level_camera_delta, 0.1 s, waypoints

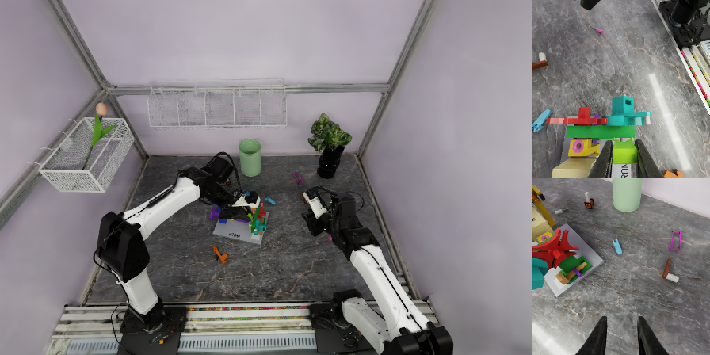R 147 696 406, -43 62 66, 84 0 54, 30. L -62 694 395, 68 72 -16, -23 1 -97, 18. Camera 878, 0 77 63, 100 0 0

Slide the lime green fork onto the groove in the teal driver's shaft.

R500500500499500500501 L501507499500499500482
